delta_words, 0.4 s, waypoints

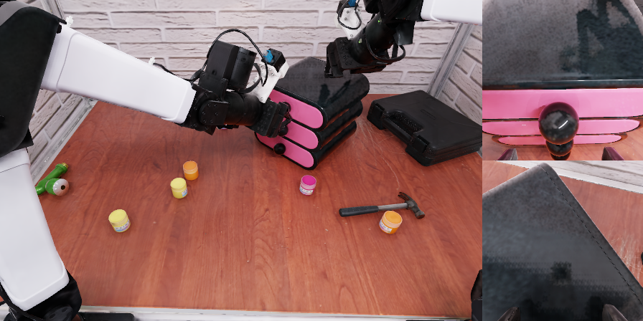R 222 293 609, -15 77 62, 97 -1 24, 56. L 69 346 521, 61 49 62, 71 0 -70, 58. Camera 502, -1 68 73, 100 1 0

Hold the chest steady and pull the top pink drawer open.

R left 1 down 19 away 2 tipaway 1 cw 1 close 1 L right 12 away 14 tipaway 1 ccw 1 tipright 1 close 1
